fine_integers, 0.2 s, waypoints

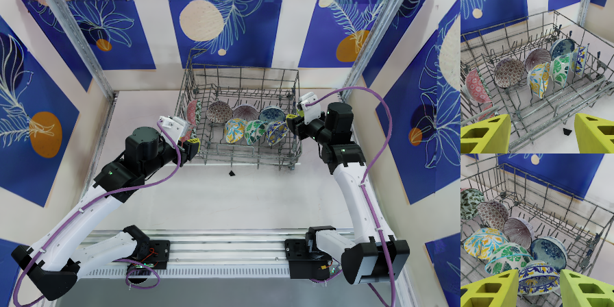R 361 -224 317, 83 41 -38, 48 -87 12, 30. L 268 106 332, 75 -54 -39, -59 -81 -1, 45. Camera -160 -20 960, 51 1 -86, -1 -100 -1
36124,-22352,31689,-23596,-7143,-16387,2964,26767,10636,33222,22522,-7354,15003,4534

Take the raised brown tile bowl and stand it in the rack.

32634,-25052,30134,-23795,-5363,-15854,2948,26776,10627,33209,22525,-7356,14999,4606
